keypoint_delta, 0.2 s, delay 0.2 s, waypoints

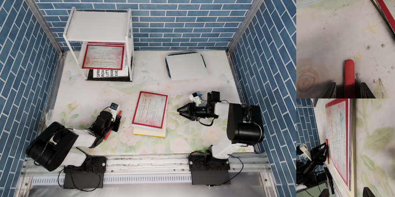R 195 902 388, -88 44 17, 43 90 -9, 43. L -158 949 377, 30 65 70, 92 0 -40, 33. Camera 963, 2 89 46, 100 -2 0

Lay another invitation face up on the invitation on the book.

R499499500499496501503504500 L498488500506500497498500501
